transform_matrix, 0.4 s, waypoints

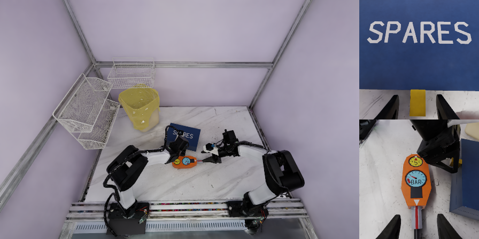R 258 -100 90, 3 85 -53, 100 1 6, 45. L 347 42 54, 65 -18 -74, -28 -96 -1, 42. Camera -128 64 901, 64 -2 -77, -2 -100 2
right matrix: -0.050 0.998 0.025 0.258 0.531 0.005 0.848 -0.100 0.846 0.055 -0.530 0.090; gripper: 0.045
left matrix: 0.704 -0.276 0.654 0.347 -0.211 -0.961 -0.177 0.042 0.678 -0.013 -0.735 0.054; gripper: 0.042

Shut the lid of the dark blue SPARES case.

right matrix: -0.049 0.999 0.024 0.258 0.530 0.006 0.848 -0.100 0.846 0.054 -0.530 0.090; gripper: 0.044
left matrix: 0.694 -0.278 0.664 0.311 -0.208 -0.961 -0.185 0.053 0.689 -0.009 -0.725 0.108
